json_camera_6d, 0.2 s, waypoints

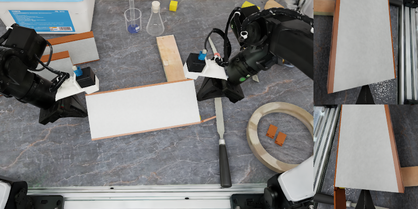R 108 -20 681, -64 51 58, -12 -80 58, 0. L -175 21 661, 61 41 68, 14 79 -60, 0. Camera 727, 2 -50 -87
{"right": {"position": [0.108, -0.020, 0.681], "rotation": [-0.761, -0.305, -0.572, -0.116, -0.805, 0.583], "gripper": 0.000}, "left": {"position": [-0.175, 0.021, 0.661], "rotation": [0.779, -0.460, -0.426, 0.139, 0.789, -0.598], "gripper": 0.000}}

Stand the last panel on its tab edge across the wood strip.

{"right": {"position": [0.083, -0.071, 0.669], "rotation": [-0.646, -0.115, -0.754, -0.135, -0.956, 0.262], "gripper": 0.000}, "left": {"position": [-0.137, -0.055, 0.653], "rotation": [0.756, -0.265, -0.599, 0.088, 0.947, -0.309], "gripper": 0.000}}
